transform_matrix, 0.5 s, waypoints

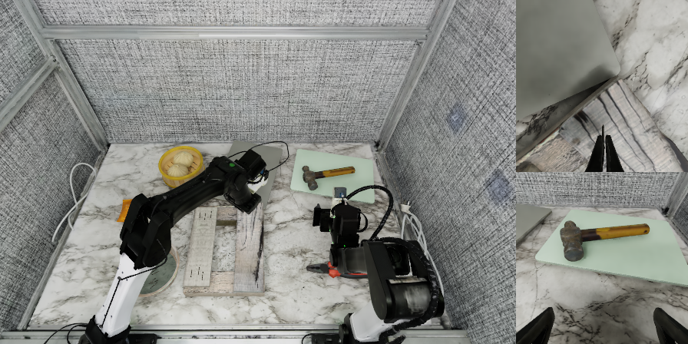R 386 -307 74, 90 -7 -42, -6 -100 5, 92. L 389 -29 76, 20 -16 -97, -64 -77 0, 0. Camera -131 -64 872, 64 0 -77, 0 -100 0
right matrix: 0.424 -0.060 0.904 0.386 0.016 -0.997 -0.074 -0.307 0.906 0.045 -0.422 0.074; gripper: 0.092
left matrix: 0.744 -0.639 0.196 0.389 -0.618 -0.770 -0.163 -0.029 0.255 0.000 -0.967 0.076; gripper: 0.000

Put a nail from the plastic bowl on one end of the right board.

right matrix: 0.424 -0.061 0.904 0.386 0.016 -0.997 -0.074 -0.307 0.906 0.046 -0.421 0.074
left matrix: 0.739 -0.647 0.189 0.387 -0.628 -0.763 -0.152 -0.032 0.243 -0.006 -0.970 0.070
